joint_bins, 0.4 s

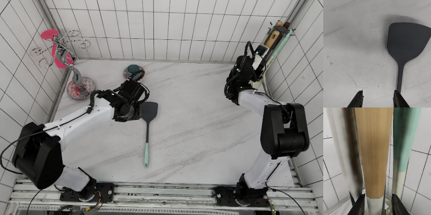R joints 6 104 65 37 53 3, 499 -384 265, 68 -73 -2, -73 -68 -2, 30. L joints -34 85 62 -47 -12 -40, 296 155 125, 40 -2 -92, 14 -99 8, 35. Camera -126 30 850, 54 -1 -84, 2 -100 2

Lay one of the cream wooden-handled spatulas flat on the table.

128 128 128 128 128 128 79 128 129 129 128 128 129 100
